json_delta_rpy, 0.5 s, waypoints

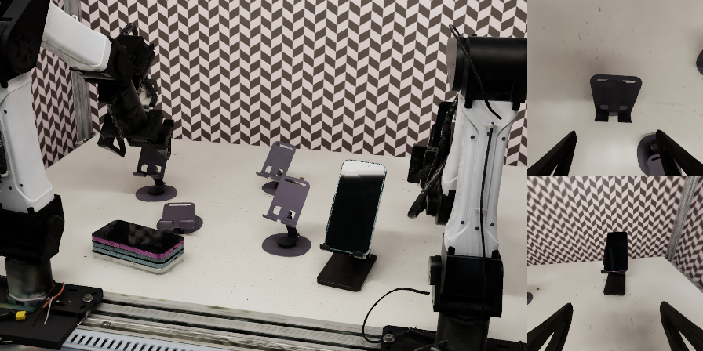R 378 -294 137, 100 -1 -9, -2 -100 -7, 98. L 367 271 109, 54 -1 -84, 2 -100 2, 85. Camera -780 -223 562, 90 21 -38, 22 -97 0

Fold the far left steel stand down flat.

{"right": {"position": {"x": 0.0, "y": 0.1, "z": 0.2}}, "left": {"position": {"x": 19.2, "y": 4.9, "z": 18.7}, "rotation": {"roll": 2.1, "pitch": -7.9, "yaw": -4.7}, "grip": 0.88}}
